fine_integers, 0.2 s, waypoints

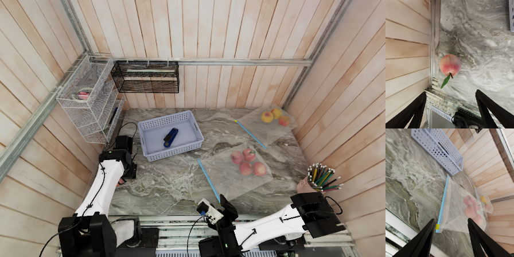R 103 -40 137, 90 10 -42, 38 -63 67, 59. L 231 390 146, 20 43 -88, 9 -90 -42, 88. Camera -117 72 882, 63 -2 -77, -2 -100 1
10299,-3970,13727,21081,10748,14168,5927,23100,38958,14635,-26822,-664,-2961,8787

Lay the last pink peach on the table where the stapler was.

done
